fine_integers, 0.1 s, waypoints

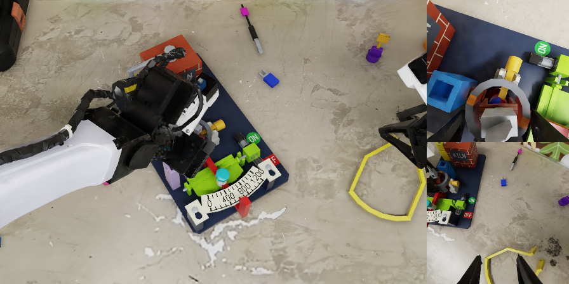R 303 -263 189, 56 43 -71, 60 -80 -1, 42. L 352 36 58, 43 -34 -84, -64 -77 -1, 72. Camera 11 17 709, 46 -3 -89, -3 -100 2
30299,-26342,18855,-25541,-8485,-10522,4185,35178,3647,5846,26812,-9675,8036,7228

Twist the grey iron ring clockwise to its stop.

33454,-26391,19263,-25693,-8277,-10713,4284,34734,3704,7385,26684,-9386,8017,7211
